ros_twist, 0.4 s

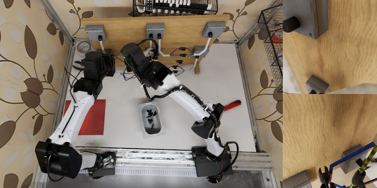R 467 98 298, 81 31 -49, -52 -1 -86, 4. L 470 172 255, 81 -29 -50, 52 -1 85, 10. Camera 66 55 886, 32 -1 -95, -6 -100 -1

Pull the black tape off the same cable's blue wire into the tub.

right_twist: {linear: {x: -0.002, y: 0.010, z: 0.000}, angular: {x: 0.13, y: -0.01, z: 0.22}}
right_gripper: {position: 0.000}
left_twist: {linear: {x: 0.001, y: -0.001, z: -0.001}, angular: {x: 0.00, y: 0.00, z: 0.00}}
left_gripper: {position: 0.000}
